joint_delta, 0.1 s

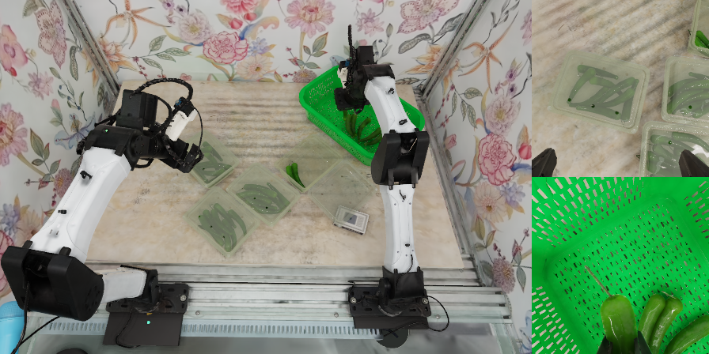R joints 5 148 145 -61 -3 -6, 594 -238 96, 43 9 -90, 21 -98 0, 15. L joints -9 74 69 -51 15 19, 318 211 230, 51 -33 -80, -55 -84 -1, 90. Camera -148 13 885, 51 0 -86, 1 -100 1

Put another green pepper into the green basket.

R487517449574451413499 L500500500500500500501
